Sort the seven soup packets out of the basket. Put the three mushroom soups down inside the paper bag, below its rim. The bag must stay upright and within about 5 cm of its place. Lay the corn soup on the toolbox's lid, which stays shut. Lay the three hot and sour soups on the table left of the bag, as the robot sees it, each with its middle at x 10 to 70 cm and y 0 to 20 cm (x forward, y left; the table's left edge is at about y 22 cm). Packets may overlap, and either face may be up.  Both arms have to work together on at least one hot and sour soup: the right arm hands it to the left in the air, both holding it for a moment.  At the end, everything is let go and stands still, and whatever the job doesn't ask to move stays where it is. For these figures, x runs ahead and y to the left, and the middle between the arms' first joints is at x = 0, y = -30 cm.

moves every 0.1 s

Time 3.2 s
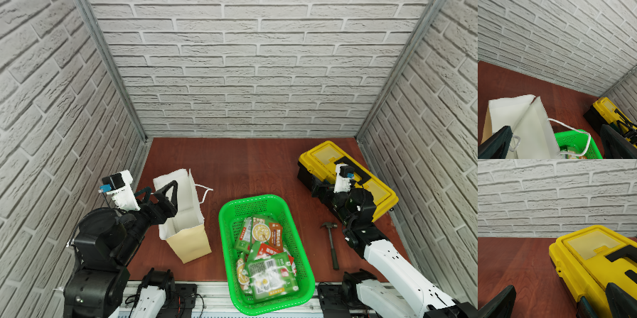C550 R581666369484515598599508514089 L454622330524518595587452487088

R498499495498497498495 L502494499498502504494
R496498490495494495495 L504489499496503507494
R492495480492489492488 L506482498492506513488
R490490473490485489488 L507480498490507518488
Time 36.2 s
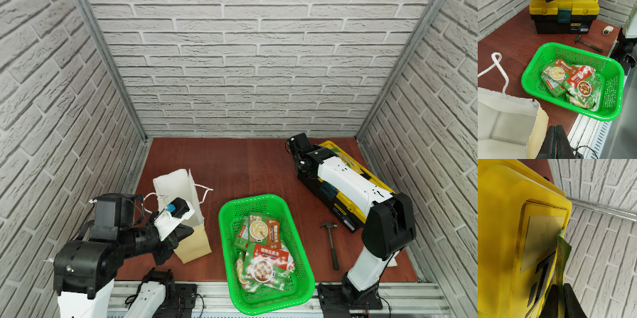C550 R590664389569544558519412545004 L474639307567562540553498415000

hold
hold
hold
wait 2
R500498500500500500519
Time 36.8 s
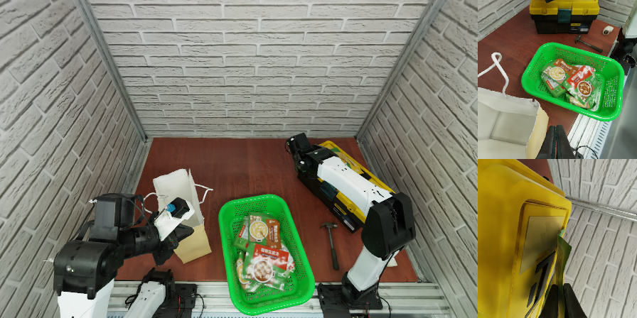C550 R590664389569544558518412544007 L474639307567562540553498415000

R500498500500500500519
R500499500500500500520
R499499500500500500508
R492493494500500500505
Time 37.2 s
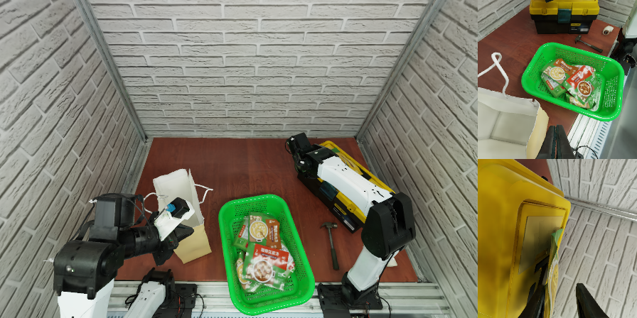C550 R590663389569543558518412544030 L474639307567562540553498415000

R485487488
R482477483
R480471480
R486466477498500502500
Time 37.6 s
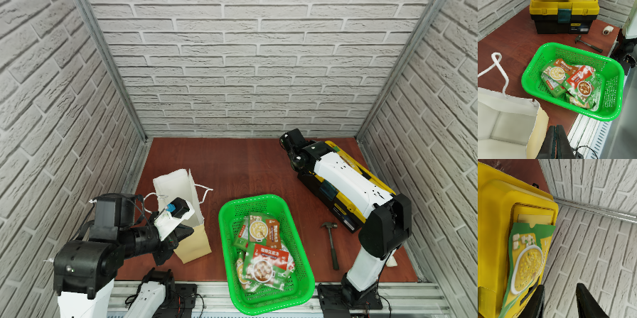C550 R584654387568543560519411542030 L474639307567562540553498415000

R492463474495500504500
R496481466491497510500
R496500460487494515500
R495518453483491520500
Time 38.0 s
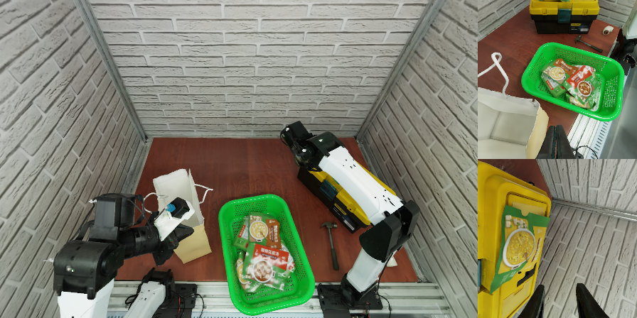C550 R582645382564548560523413544030 L474639307567562540553498415000

R494518450484489524500
R492517450485489526500
R490517452486488527500
R488519453485488527500
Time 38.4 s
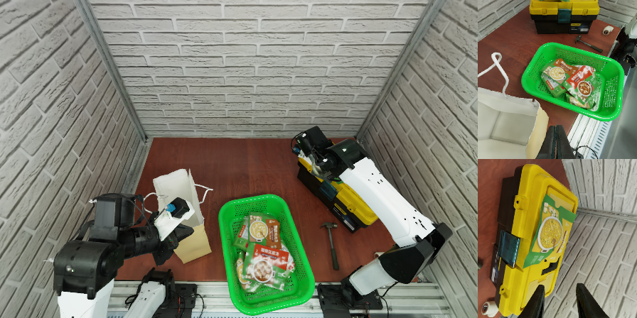C550 R581647367543568559538427557030 L474639307567562540553498415000

R486522453484487527500
R487522452483487527500
R486521451483486527500
R484520450484486527500
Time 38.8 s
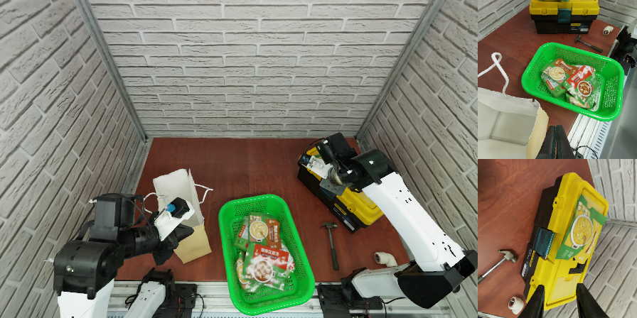C550 R580650355519582554548444568030 L474639307567562540553498415000

R482519449484486527500
R481519449484485527500
R481517449484485528500
R480517448484485528500
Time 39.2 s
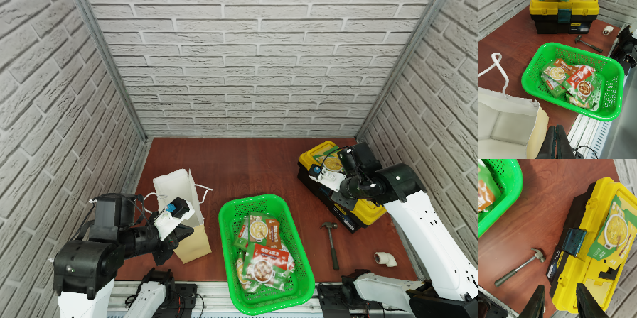C550 R579653344498589546552461576030 L474639307567562540553498415000

R478516449485485528500
R479513459488487522500
R479511463489487520500
R479509466490488519500
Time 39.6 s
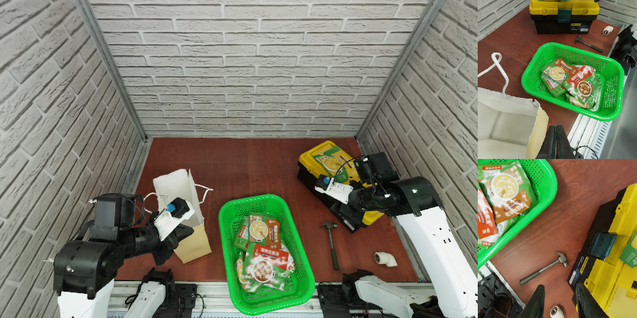C550 R577656333475590536551480584030 L474639307567562540553498415000

R482510467490490518500
R483508468492491516500
R484506473493492514500
R485506476494492513500
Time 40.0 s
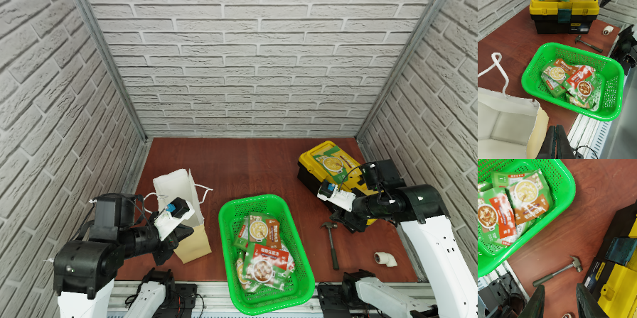C550 R575658327465588531548489587030 L474639307567562540553498415000

R486506479494493512500
R487506479494494512500
R487505478494494512500
R487504478494494511500
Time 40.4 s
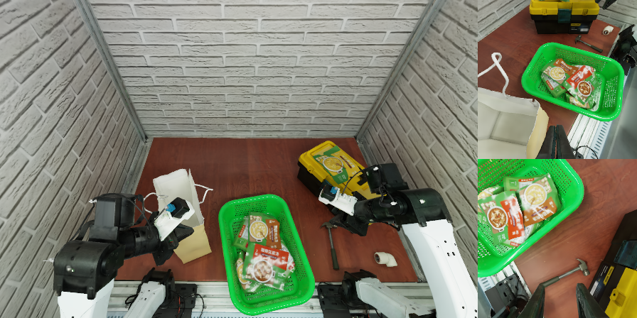C550 R574659324459587528546493588030 L474639307567562540553498415000

R487504480494495510500
R488504483495495509500
R490504486495496508500
R491504487496497507500
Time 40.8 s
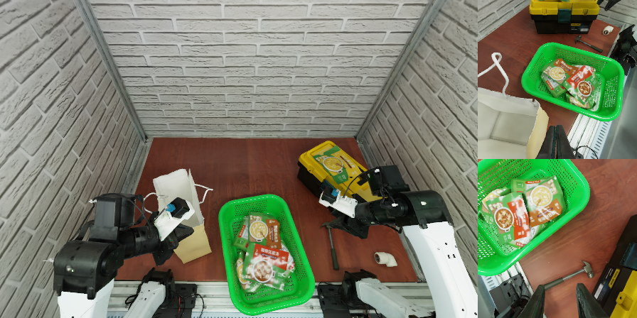C550 R574659323456586526545495589030 L474639307567562540553498415000

R490503488496497507500
R490503488496497507500
R492502491496498506500
R494500494497498504500
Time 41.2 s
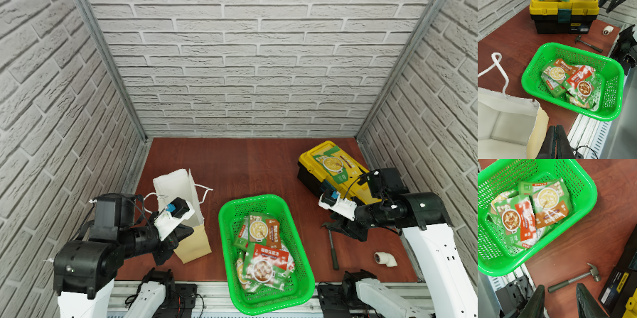C550 R572660321452585523544500590030 L474639307567562540553498415000

R496500496499499503500
R498500498
hold
hold
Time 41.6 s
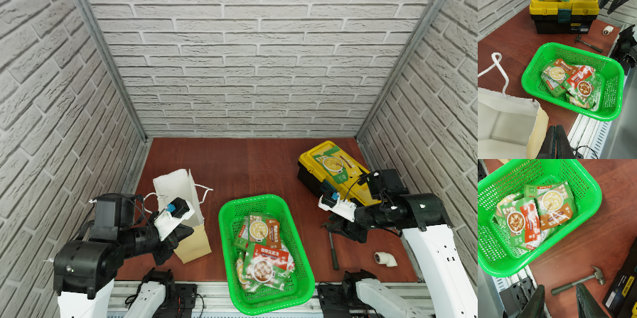C550 R571660319450584522543502590030 L474639307567562540553498415000

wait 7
R495505502497498499500
R490511503494496498500
R480521505488493497500
R473529506484492495500
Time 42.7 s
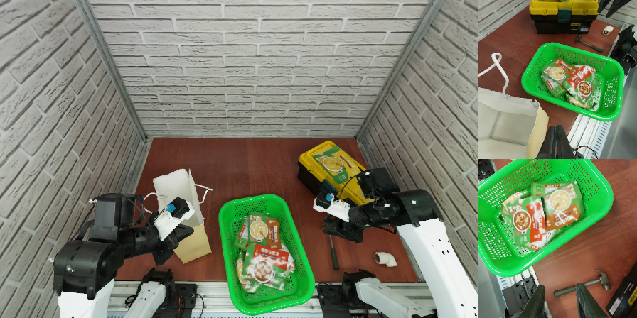C550 R567663319450585512536508593030 L474639307567562540553498415000

R480524507487495496500
R479523508488496495505
R477523507489496495505
R478520505490495496500
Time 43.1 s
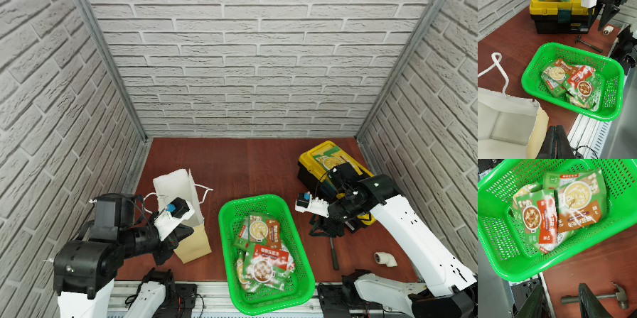C550 R559671321454588493528521594034 L474639307567562540553498415000

R476524506488495495500
R474525506488495495500
R476522504489495496500
R473522504488494497500
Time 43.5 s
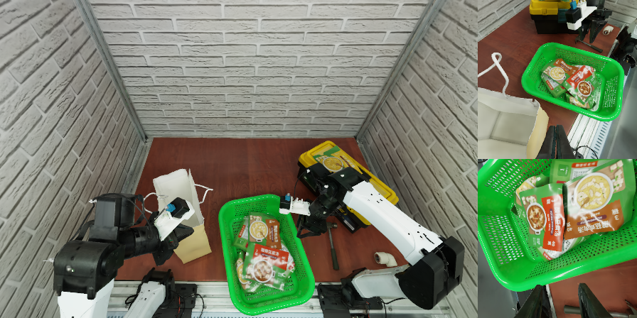C550 R553679322459589479523532592034 L474639307567562540553498415000

R471521504488494497500
R471518503489494498500
R468520503488494498500
R467520503488494498500
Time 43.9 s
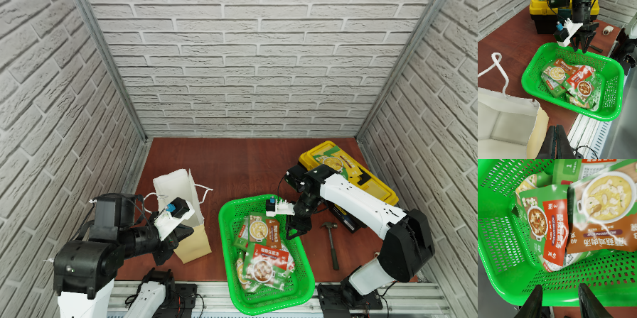C550 R544688323466587464517543588034 L474639307567562540553498415000

R468518502488494498500
R469519501487494498500
R473516500488495499500
R475514499489495499500
